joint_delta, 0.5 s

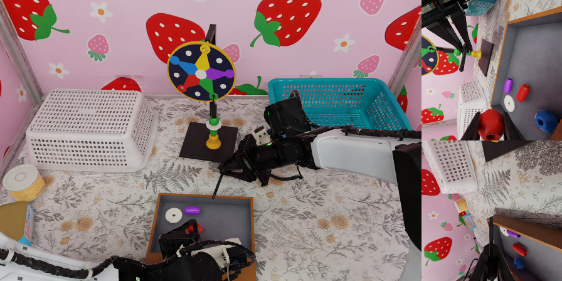R joints 24 103 64 -12 -40 61, 355 -30 121, 18 79 -59, -29 -53 -80, 14. L joints -76 86 30 12 -57 39, 206 39 111, 91 -19 -38, -41 -15 -90, 26. Camera -119 0 714, 69 1 -73, 1 -100 0

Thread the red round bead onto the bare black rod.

R500500500500500500486 L522565461853489712494
